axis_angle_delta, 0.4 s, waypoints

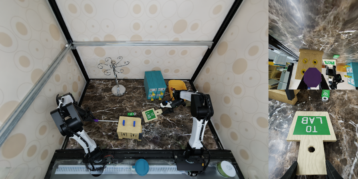R 335 -167 44, -18 77 -62, 97 25 2, 44. L 219 365 118, -12 -64 -76, 99 -6 -10, 17. Camera -137 68 883, 65 0 -76, 0 -100 1

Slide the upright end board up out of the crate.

right position: -0.5 -0.6 -2.8; rotation: -0.81 0.57 0.14 3.0; gripper: 4.1
left position: -0.1 -0.1 0.1; rotation: 0.09 0.24 0.97 0.2; gripper: 0.0
